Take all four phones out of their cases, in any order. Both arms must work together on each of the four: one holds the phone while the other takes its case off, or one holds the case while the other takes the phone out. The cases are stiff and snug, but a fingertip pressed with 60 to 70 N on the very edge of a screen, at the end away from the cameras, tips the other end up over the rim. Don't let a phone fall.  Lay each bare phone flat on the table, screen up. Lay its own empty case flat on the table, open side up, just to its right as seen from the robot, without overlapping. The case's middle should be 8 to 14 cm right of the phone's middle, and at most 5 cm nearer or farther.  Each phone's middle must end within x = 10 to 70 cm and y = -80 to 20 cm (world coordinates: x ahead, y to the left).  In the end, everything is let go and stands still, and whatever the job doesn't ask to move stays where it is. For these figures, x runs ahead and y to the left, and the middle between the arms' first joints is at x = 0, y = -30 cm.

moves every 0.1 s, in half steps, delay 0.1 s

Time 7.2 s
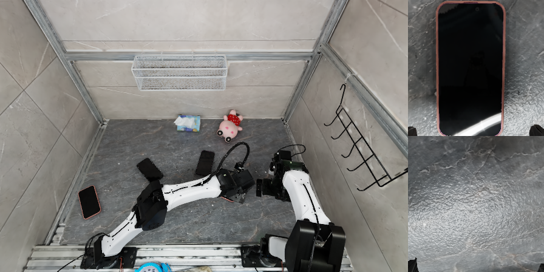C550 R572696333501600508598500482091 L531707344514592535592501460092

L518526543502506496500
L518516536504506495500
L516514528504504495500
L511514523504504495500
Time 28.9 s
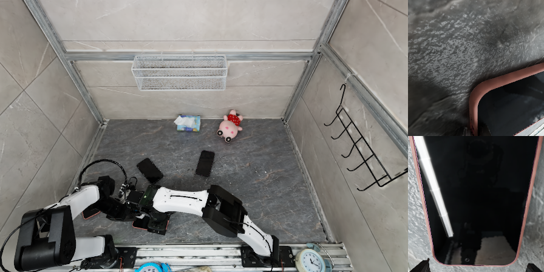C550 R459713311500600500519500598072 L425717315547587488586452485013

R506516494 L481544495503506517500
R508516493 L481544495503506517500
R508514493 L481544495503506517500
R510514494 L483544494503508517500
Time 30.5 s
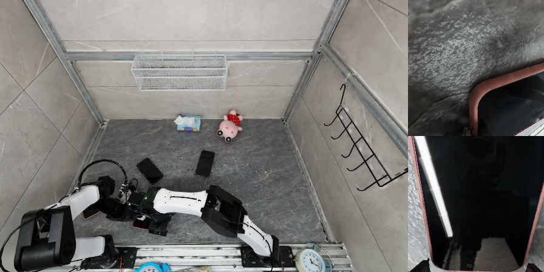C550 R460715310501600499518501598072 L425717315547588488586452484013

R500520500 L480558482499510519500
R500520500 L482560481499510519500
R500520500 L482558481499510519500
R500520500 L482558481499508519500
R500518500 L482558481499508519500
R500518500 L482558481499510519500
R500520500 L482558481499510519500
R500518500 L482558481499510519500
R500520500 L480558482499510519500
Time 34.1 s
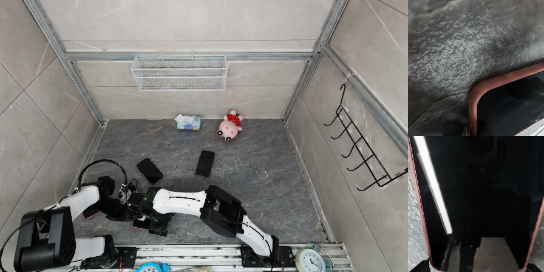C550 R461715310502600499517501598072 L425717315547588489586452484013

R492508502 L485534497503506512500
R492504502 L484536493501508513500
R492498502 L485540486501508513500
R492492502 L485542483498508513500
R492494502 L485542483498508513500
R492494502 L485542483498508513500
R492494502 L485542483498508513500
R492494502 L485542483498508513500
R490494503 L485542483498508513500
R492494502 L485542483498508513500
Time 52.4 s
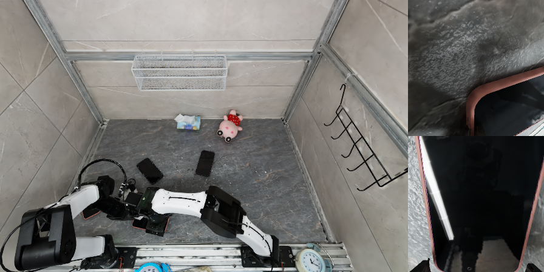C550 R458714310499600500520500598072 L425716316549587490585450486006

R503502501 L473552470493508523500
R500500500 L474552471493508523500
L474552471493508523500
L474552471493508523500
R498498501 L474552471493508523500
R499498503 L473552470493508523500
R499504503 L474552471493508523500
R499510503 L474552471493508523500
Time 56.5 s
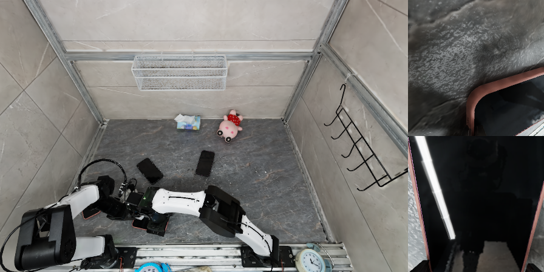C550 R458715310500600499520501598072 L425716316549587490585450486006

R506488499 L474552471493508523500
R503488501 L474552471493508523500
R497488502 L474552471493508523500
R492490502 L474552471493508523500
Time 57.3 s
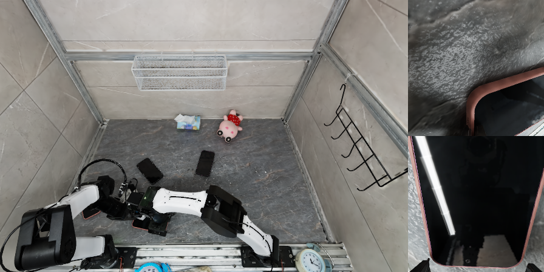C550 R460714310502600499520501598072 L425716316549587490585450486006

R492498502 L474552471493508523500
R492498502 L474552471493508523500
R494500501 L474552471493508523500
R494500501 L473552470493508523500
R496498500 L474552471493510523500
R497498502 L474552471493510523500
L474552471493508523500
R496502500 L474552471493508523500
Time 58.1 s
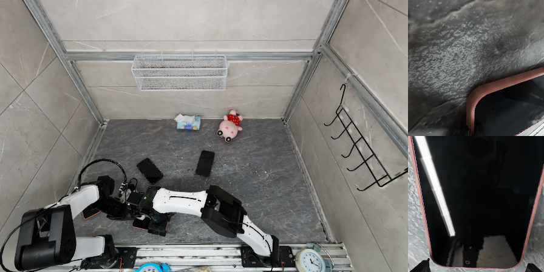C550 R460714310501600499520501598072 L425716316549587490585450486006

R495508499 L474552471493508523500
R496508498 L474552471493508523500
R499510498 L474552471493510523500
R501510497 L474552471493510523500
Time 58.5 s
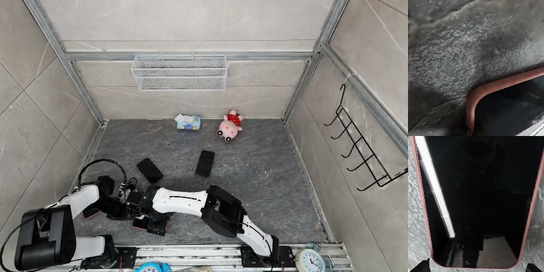C550 R459713310500600499520501598072 L425716316549587490585450486006

R501510497 L474552471493508523500
R501510497 L474552471493508523500
R501510497 L474552471493508523500
R501510497 L473552470493508523500
R502510496 L473552470493510523500
R502510496 L474552471493510523500
R503510498 L474552471493508523500
R503510498 L474552471493508523500
R503510498 L474552471493508523500
R502510499 L473552470493508523500
R502506499 L474552471493510523500
L474552471493510523500
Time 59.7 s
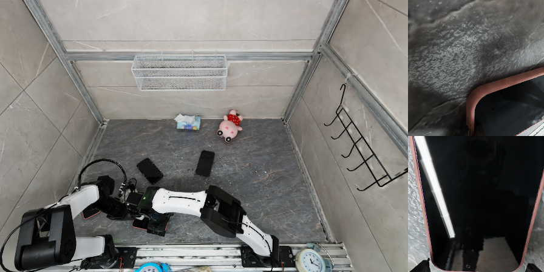C550 R459714310501600499520501598072 L425716316549587490585450486006

L474552471493508523500
L474552471493508523500
R502506499 L473552470493508523500
R502512499 L474552471493510523500
R504514500 L474552471493510523500
R506514499 L474552471493508523500
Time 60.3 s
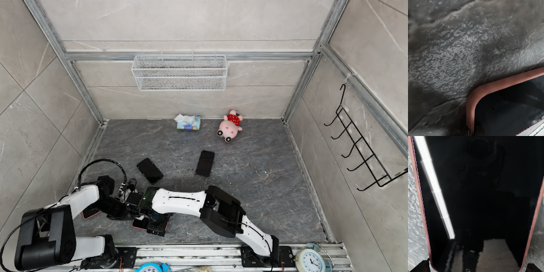C550 R459715310500600499520501598072 L425716316549587490585450486006

R508512498 L474552471493508523500
R508510498 L474552471493508523500
R506510499 L474552471493510523500
R508510498 L474552471493510523500
R508510498 L474552471493508523500
R506510499 L474552471493508523500
R506508499 L474552471493508523500
R506508499 L476556470493510523500
R506510499 L474554471493510523500
R507510500 L474554471493510523500
R506510499 L473552470493508523500
R506510499 L473552470493508523500
R506512499 L471550471493510523500
R506512499 L471548471493510523500
R506512499 L471548471493508523500
R506512499 L471546471493510523500
R506512499 L469546472493510523500
R506512499 L469544472493510523500
R506512499 L469544472493510523500
R506512499 L469542472493510523500
R506512499 L468540473493510523500
R506512499 L468540473493508523500
R507512500 L468538473493508523500
R507510500 L468538473493510523500
R506510499 L466536474493510523500
R506510499 L466536474493508523500
R506510499 L467536471491508524500
R506510499 L467536471491508524500
R506510499 L467536471491508524500
R506510499 L466536469491508524500
R507510500 L466536469490508522500
R506510499 L466536469490508522500
R506510499 L466536469488508523500
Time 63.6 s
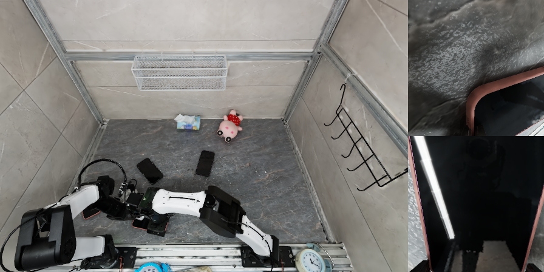C550 R459715310500600499520501598072 L425716316549587490585450485006

R506510499 L467536468490510522500
R506510499 L467536468490510522500
R506510499 L466536469491508524500
R507510500 L467538468491508524500
R506512499 L469542467490508522500
R506512499 L471548466488508523500
R506512499 L473550470491508524500
R506512499 L474552471491508524500
R506512499 L468562465490508527500
R506512499 L462572462492510530500
R507512500 L456582456491512533500
R507512500 L450592450491514536500
R506512499 L451592452491514536490
R506512499 L453590451489514537494
R507512500 L451590452490514538495
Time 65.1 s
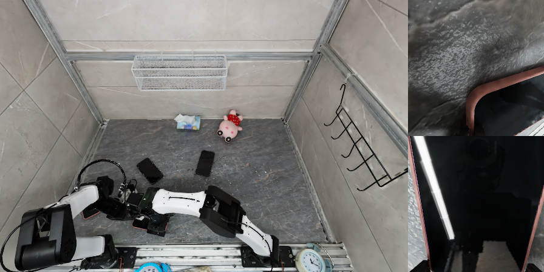C550 R459715310500600499520501598072 L425716316550586490585449486003

R507512500 L448596442487516540500
R506512499 L450588450490516538500
R506512499 L452586449490516538500
R506512499 L452586449490516538499
R507512500 L450586450490516538499
R507512500501500497493 L452586449490516538499
R506512499501500497493 L452586449490514538500
R506514499500500496486 L450586450490514538500
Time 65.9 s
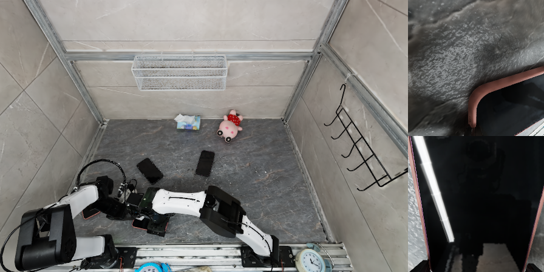C550 R459715310500600499520501598071 L425716316550586491585449485002

R507514500498500497487 L452586449490514538500
R507514500498500497493 L452586449490514538500
R507514500498500497493 L452586449490514538500
R507512500500500496493 L452586449490514538500
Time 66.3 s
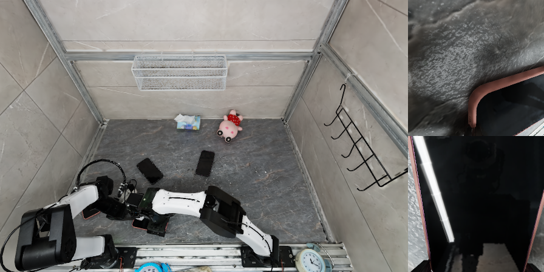C550 R459715310500600500520500598071 L425716316550586491585449485002

R507512500 L452586449490514538500
R507512500 L452586449490514538500
R507512500 L452586449488514539500
R507512500 L462568459489512532500
R507510500 L471554466490510527500
R506510499 L476548470491508524500
R506510499 L480540474492508521500
R507508500 L485532479491506519500
R507508500 L489526481491506517500
R507508500 L490520483492504514500
R506508499 L493518483493502511500
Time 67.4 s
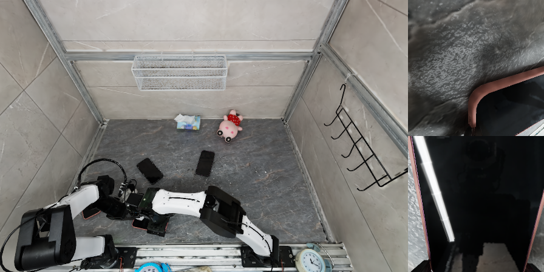C550 R459715310500600500520500598071 L425716316548587490586451484002

R506508499 L494520478492502510500
R506508499 L497516479491502508514
R507508500 L499512482490500506512
R507508500 L503506485490500503509
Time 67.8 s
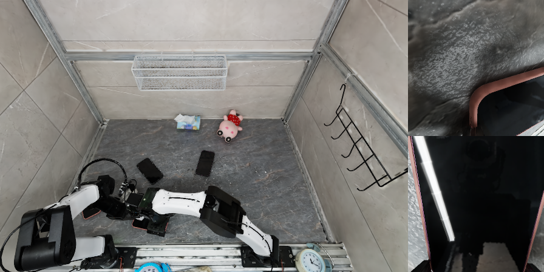C550 R459715310500600500520500598066 L424717316546588490587453485013

R506510499498500497492 L507504484493500500500
R506510499498500497494 L507504484493502500500
R507510500 L507504484493502500500
R507508500 L507504484493502500500
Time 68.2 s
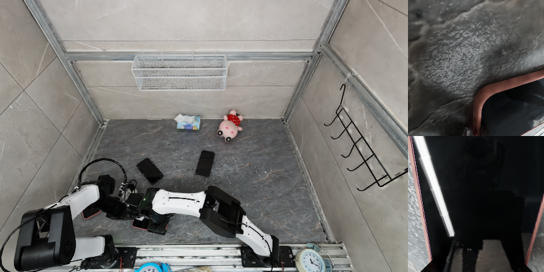C550 R459715310500600499520501598058 L424717316546588490587453486013

R505508501 L507504484493504500500
R500500500500500500500 L500500500500500500500
hold
hold
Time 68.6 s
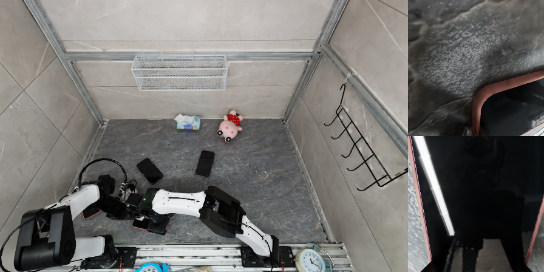C550 R459715310500600499520501598058 L425717316546588489587453486013

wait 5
R501494502 L497494499
R501488502 L496490500
R504488500500500500514 L497490495501502506500
R507486500500500500514 L501490490503504512500
R508486498500500500509 L501498490502502511500
R505486493 L500508488499500510500
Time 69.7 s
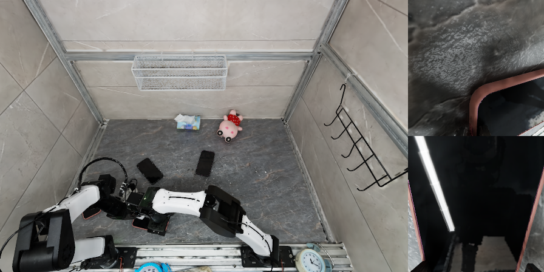C550 R459715311500600500520500598071 L426715316545589491587454484013

R505486493 L494514490496498509500
R505486493 L491510496498498508500
R507486491 L492506498500500507500
R505486493 L492506498499500505500
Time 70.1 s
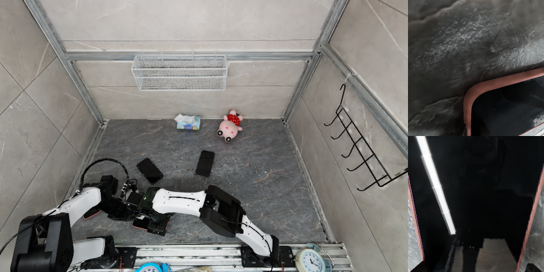C550 R459715311500600500520500598072 L426716315544590490588455484013

R507486491 L492506498499500505500
R507486491 L492504498499500505500
R507486491 L492504498499500505500
R507486491 L492504498499500505500
R507486491 L492504498
R507486491 L494504497
R507486491 L494504497
R505486493 L494504497
R507486491 L494504497
R507486491 L495504499
R507486491 L496504498
R507486491 L496502498
R507486491 L495502499
R507480491 L492496498
R507472491 L490490499
R507472491 L492490498
R507474491 L492490498
R507474491 L492492498
R507474491 L493492500
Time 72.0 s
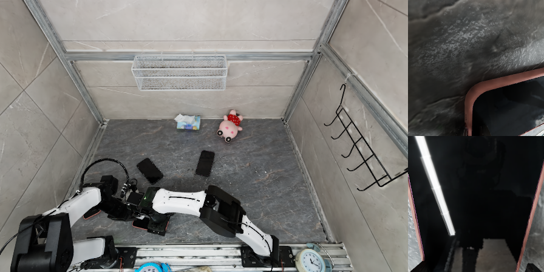C550 R459715311500600500520500598072 L426716315543590490589456485013

R507474491 L493492500
R507474491 L493492500
R507474491 L496492500
R507474491 L498492501
R505474493 L501492502
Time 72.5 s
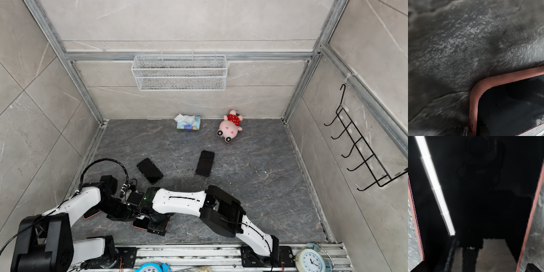C550 R459715311500600500520500598072 L425716314541591489590458485013

R505474493 L505492504
R505474493 L506492506
R505474493 L509492507504500495500
R505476493 L510494508504500495500
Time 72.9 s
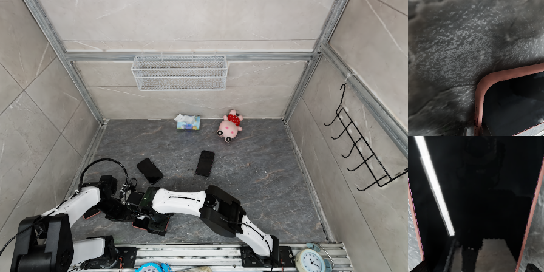C550 R459715311501600500520500598072 L424716314539591488590460485013

R501476495 L509494511506500494500
R494478497 L509494511506500494500
R483480503502500511500 L508496509504500495500
R481484507502500511500 L508496509504500495500
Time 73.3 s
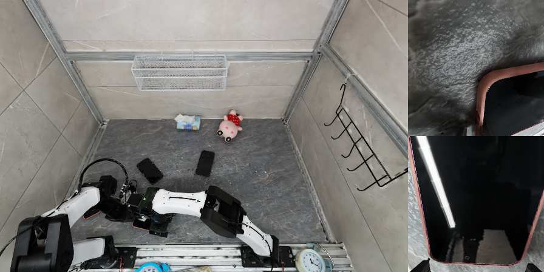C550 R462713309504600498520501598072 L424716314539591488590460485013

R482490508502502508500 L507496508504500495500
R484498509501502506500 L506498506
R491502508 L505498504
R496504505
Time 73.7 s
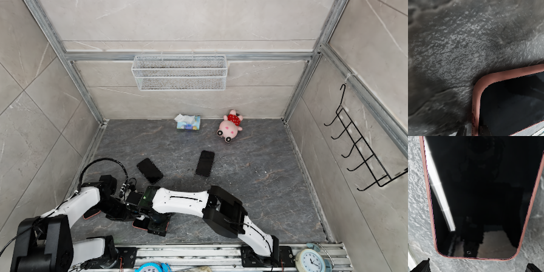C550 R460712309502600499520501598072 L424715314541591490589458485013

R497504502
R500504500
R501504502
R501504502
R502510499 L500502500498502501500
R503516498502502499500 L501504502
R503520498 L505510501
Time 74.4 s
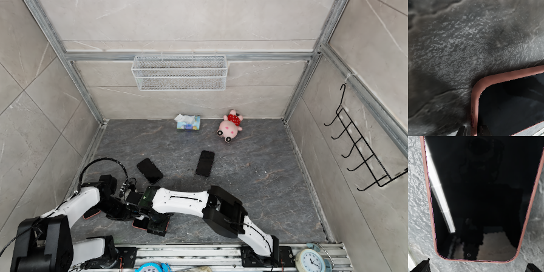C550 R459712310500600499520501598072 L425715315541591490589458484013

R508524498501504497500 L507516500
R511522498500506496500 L506516499
R511518498501504495500 L503514494
R511516498 L501512490
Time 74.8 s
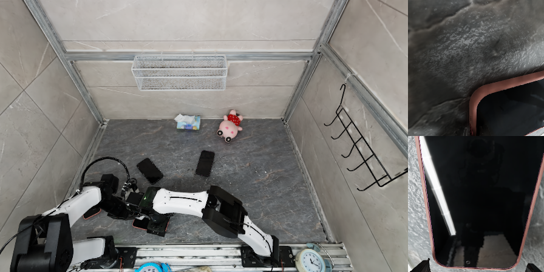C550 R459713310499600500521501598072 L425716316541591491589458482013

R511516498 L501512486493500500500
R512516497 L501510486493500500500
R512516497 L501510486493500500500
R511514498 L501508486493500500500
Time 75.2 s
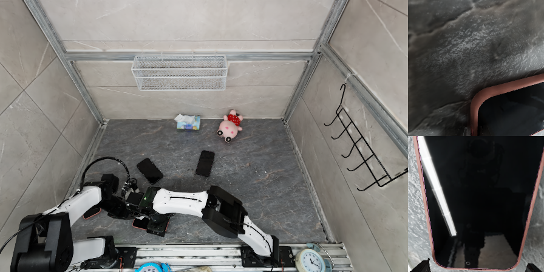C550 R459714310500600499522501598072 L425716317541591491589458482013

R508510498 L501508486493500500500
R504508500 L502508487
R504508500 L502508487
R503506498 L502506487
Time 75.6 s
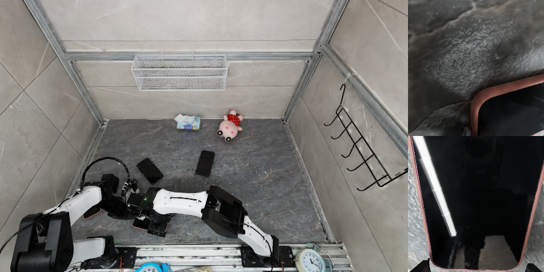C550 R460714310501600500522500597072 L425716317541591491589458482013

R502506499 L502506487
R502506499 L502506487
R502504499 L502506487
R502504499 L502506487
R500504500 L502506487
L502506487
L502506487
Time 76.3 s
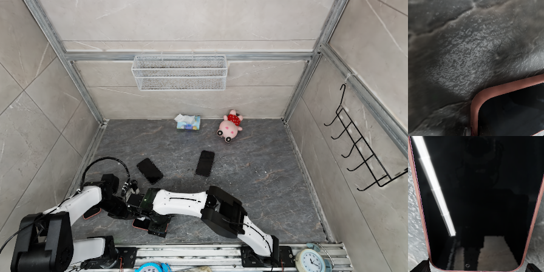C550 R460715309502600500522500598072 L426716317541591491589458482013

L500506488
L500506488
L502506487
L502506487
L502506487
L502506487
L502506487
L499506487
R498494501 L497502488
R498492501 L496496489
R498490501 L496492489
R496490500 L495494484
R494490501 L495494480
R496490500 L495494480
R497494499 L495496484
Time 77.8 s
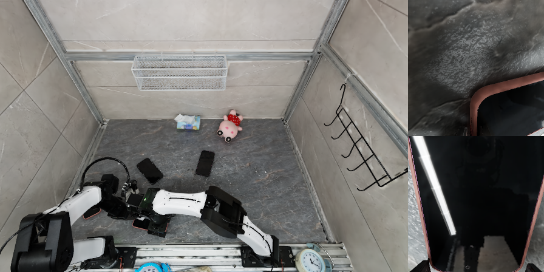C550 R460714310501600500522500598072 L426716315541590489589457483013

R502496499 L496496489
R502496499 L496496493
R502496499 L496496493
R500496500 L494496494
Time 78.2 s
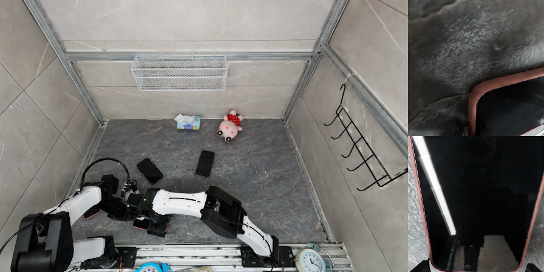C550 R460714309501600500522500598072 L426716315541590489589457483013

L495496496
L496498498
hold
hold
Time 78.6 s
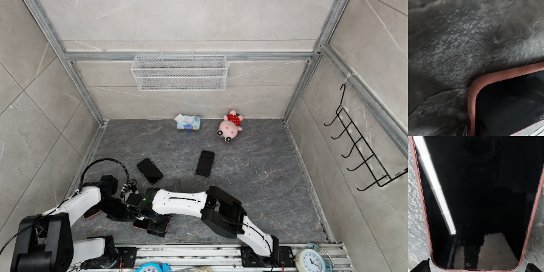C550 R460714310501600500522500598072 L425716314542590488589457483013

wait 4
L498500504
L497502506
L500506504
L503510505
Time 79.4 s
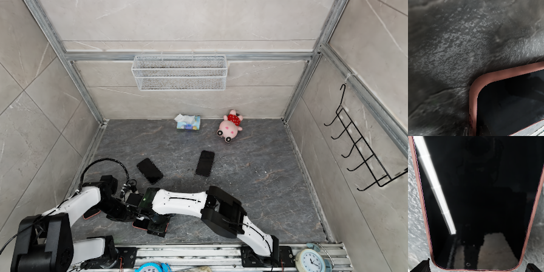C550 R460714309501600500522500598072 L425716314541590488589457483013

L503510505
L504510502
L503508501500500500494
L503508501500500500494
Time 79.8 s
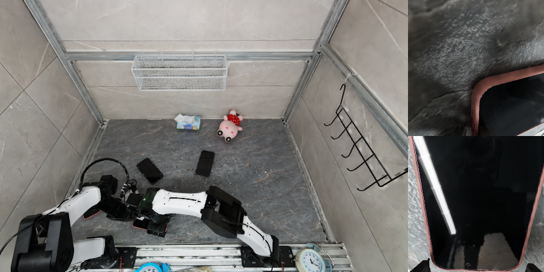C550 R460714309501600500522500598072 L425716314541590489589457483009

L503508501
L498510501
L498508501
L497508499
R502502499 L497508499
R503504498 L497508499
R503504498 L495516499501500506500
R505504497 L493524500502500508500
R506504499 L491528501501502509500
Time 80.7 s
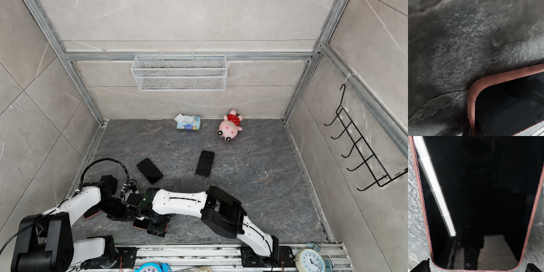C550 R460714309501600500522500598072 L425716314542590489588456483004

R508504498 L493528500501502509500
R506504499 L491532501502502511500
R508504498 L489536502504502511500
R503500498 L487542501504504511500
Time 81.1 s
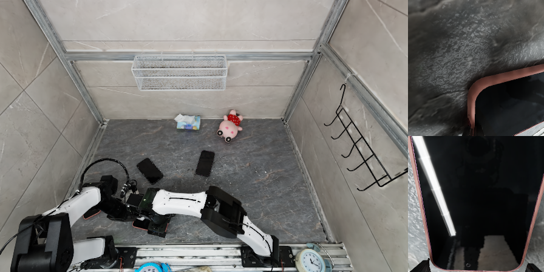C550 R461715309502600500522500598072 L425716314542590489588457483004

L485546502505504513500
R497494499 L485542506505504513500
R498494501 L485542506505504513500
R498494501 L485542506505504513500
R498494501 L485542506505504513500
R500494500 L485542506505504513500
R500494500 L485542506505504513500
R500494500 L485542506505504513500
R500494500 L485542506505504513500
R498496501 L485542506505504513500
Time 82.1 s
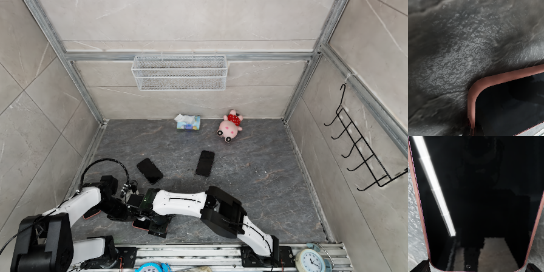C550 R461715309502600500522500598072 L425716314542590489588457483004

L485542506505504513500
L485542506505504513500
L485542506505504513500
R498506501 L485542506505504513500
R496512500 L485542506505504513500
R496514500 L485542506505504513500
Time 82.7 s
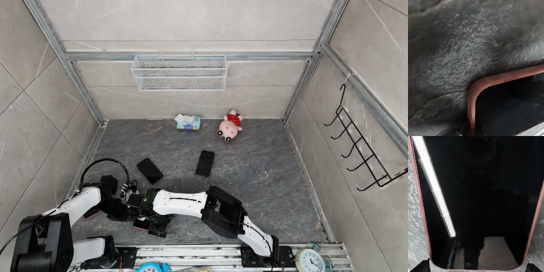C550 R460714309501600500522500598072 L425716314542590489588457483004

R498514501 L485542506505504513500
R500514500 L485542506505504513500
R502514499 L485542506505504513500
R502512499 L485542506505504513500
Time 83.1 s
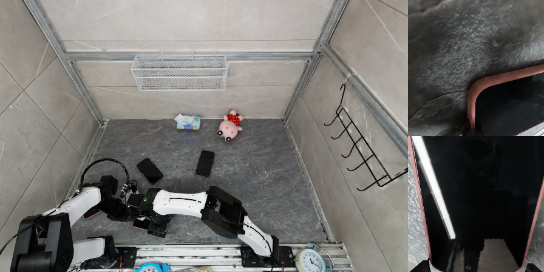C550 R460715309500600500522500598072 L425716314542590489588457483004

R502512499 L485542506505504513500
R502512499 L485542506505504513500
R502512499 L485542506505504513500
R502512499 L485542506505504513500
R503512498 L485542506505504513500
R503512498 L485542506505504513500
R503512498 L485542506505504513500
R502508499 L485542506505504513500
R502506499 L485542506505504513500
R502506499 L485542506505504513500
R502506499 L485542506505504513500
R502506499 L485542506505504513500
R502506499 L485542506505504513500
R502506499 L485542506505504513500
R502508499497500499500 L485542506505504513500
R502512499496500500500 L485542506505504513500
R502512499 L485542506505504513500
R503512501 L485542506505504513500
R501512502 L485542506505504513500
R503512501 L485542506505504513500
R501510502 L485542506505504513500
R501510502 L485542506505504513500
R503510501 L485542506505504513500
R503510501 L485542506505504513500
R501512502494500501500 L485542506505504513500
R501512502493500500500 L485542506505504513500
R502512499493500500500 L485542506505504513500
R501512497493500500500 L485542506505504513500
R501512497493500500500 L485542506505504513500
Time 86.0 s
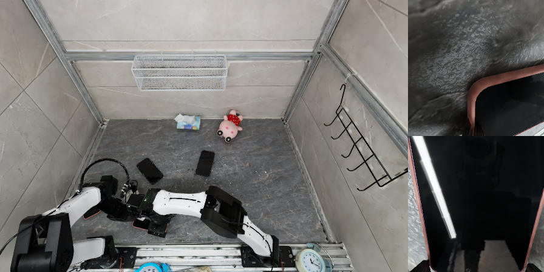C550 R460715309501600499522500597072 L425716314542590489588457482004

R501512497493500500500 L485542506505504513500
R501512497493500500500 L485542506505504513500
R501512497493500500500 L485542506505504513500
R501512497494500501500 L485542506505504513500
R501512497493500500500 L485542506505504513500
R501512497494500501500 L487546505505504513500
R501512497494500501500 L485544506505504513500
R501510497493500500500 L485544506505504513500
R501508497493500500500 L485542506505504513500
R501508497494500501500 L485540506505504513500
R501506497494500501500 L485540506505504513500
R501506497493500500500 L483538507505504513500
R501504497493500500500 L483538507505504513500
R501502497493500500500 L483536507505504513500
R501502497494500501500 L483536507505504513500
R501502497494500501500 L481534507505504513500
R501500497494500501500 L482534506505504513500
R501500497494500501500 L482532506505504513500
R501498497494500501500 L481532504505504513500
R501498497494500501500 L481532504505504513500
R501496497494500501500 L480532502504504514500
R501496497494500501500 L480530502504504514500
R499494498494500501500 L479528503504504514500
R499494498494500501500 L479528503504504514500
R497492499494500501500 L479526503504504514500
R497492499495500503500 L479526503504502514500
R497494499495500503500 L479524503504504514500
R497494499495500503500 L479524503504504514500
R497494499495500503500 L478522501503504512500
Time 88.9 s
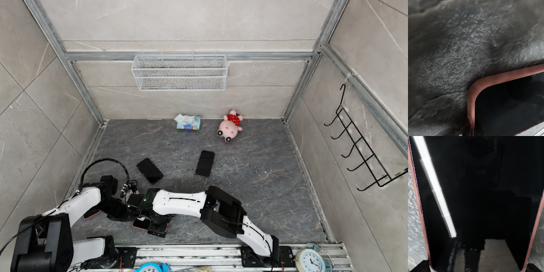C550 R460715309501600499522500597072 L425716314542590489588457482004

R497494499495500503500 L476522502503504512500
R497494499495500503500 L478520501503504512500
R497494499 L478522501503504512500
R497494499 L479522503502502515500
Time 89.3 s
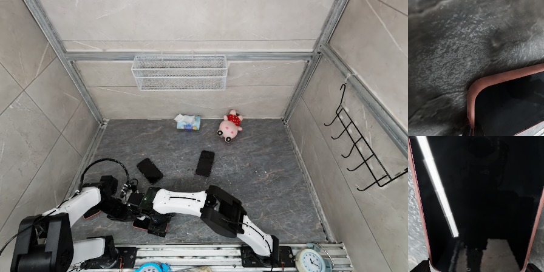C550 R460715309501600497523503597072 L425716314542590489588456482004

R497496499 L479526500501502513500
R497496499 L480530502501502513500
R497496499 L482534501502502515500
L485536502504502514500
R497498499 L485540502504502514500
L485544502504502514500
R498500501 L487550489499504514500
L489556477496504514500
R500502500 L489562462495506515500
L490568448490508515500
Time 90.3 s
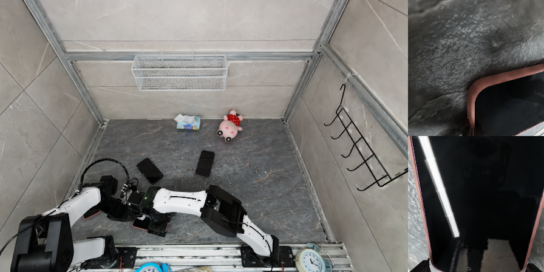C550 R460715309500600496523504597072 L425716314542590490588456482004

R500504500 L491574433485508514500
R502504499 L492580419480510514500
R502504499 L492578419480510514496
R503504501 L493578421480510514500
